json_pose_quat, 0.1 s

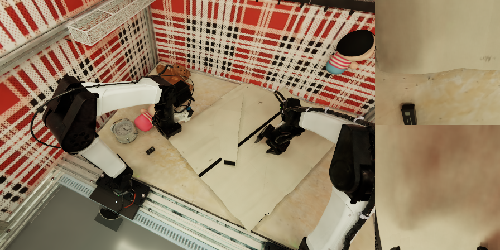R 370 -138 31, 2 30 -95, -30 -91 -29, 59. L 221 224 97, -1 1 -100, -47 -88 -1, 0. Camera -116 -7 700, 55 24 -80, 40 -92 0
{"right": {"position": [0.370, -0.138, 0.031], "rotation": [0.151, -0.977, 0.152, 0.012], "gripper": 0.059}, "left": {"position": [0.221, 0.224, 0.097], "rotation": [0.005, -0.971, 0.241, 0.008], "gripper": 0.000}}

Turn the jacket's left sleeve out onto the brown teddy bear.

{"right": {"position": [0.389, -0.144, 0.042], "rotation": [0.234, -0.959, 0.155, -0.033], "gripper": 0.060}, "left": {"position": [0.243, 0.196, 0.096], "rotation": [0.001, -0.972, 0.234, 0.006]}}
